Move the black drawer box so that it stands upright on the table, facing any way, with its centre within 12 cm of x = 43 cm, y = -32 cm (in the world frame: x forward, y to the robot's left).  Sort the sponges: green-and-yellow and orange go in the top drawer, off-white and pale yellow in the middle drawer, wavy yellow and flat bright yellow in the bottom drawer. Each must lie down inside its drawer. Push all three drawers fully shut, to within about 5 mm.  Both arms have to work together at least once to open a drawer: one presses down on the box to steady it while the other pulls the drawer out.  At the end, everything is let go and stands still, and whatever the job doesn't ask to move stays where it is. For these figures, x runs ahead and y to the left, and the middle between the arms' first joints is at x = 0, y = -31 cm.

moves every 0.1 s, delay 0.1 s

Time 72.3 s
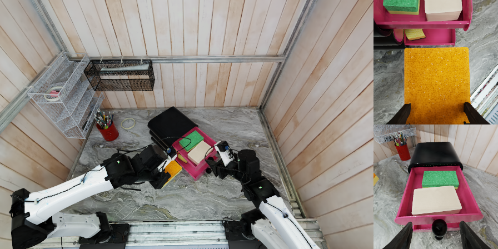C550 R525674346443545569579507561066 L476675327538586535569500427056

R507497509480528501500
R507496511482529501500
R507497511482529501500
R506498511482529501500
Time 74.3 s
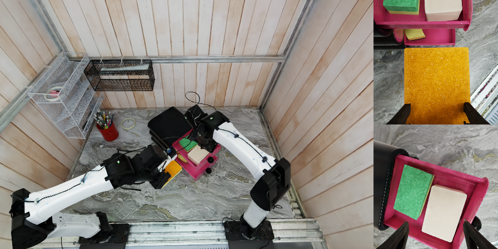C550 R515672363501595532581518445076 L476675327538586535569500427056

R508503494484518497500
R506503495484518497500
R506502495485516496500
R507504493489512495500
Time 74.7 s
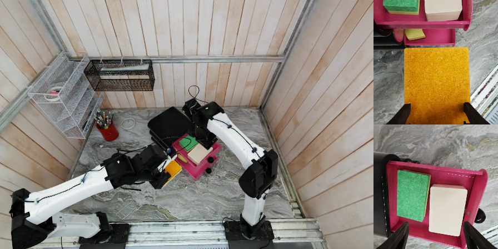C550 R514671365502598521572513432076 L476675327538586535569500427056

R510504489491508495500
R510503489494505495500
R509502492496504495500
R508502494497503495500
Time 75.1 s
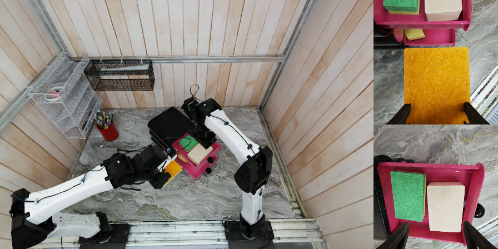C550 R514672364503599516569510428076 L476675327538586535569500427056

R508502495497503495500
R507501496497502496500
R505501499499501496500
R504501500
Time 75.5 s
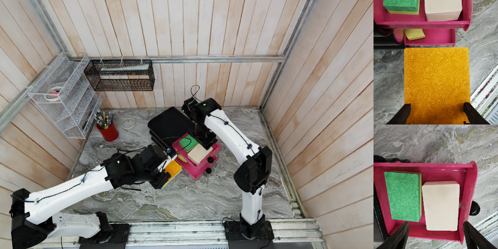C550 R515672362506599513567506426076 L476675327538586535569500427056

R503501501
hold
hold
hold
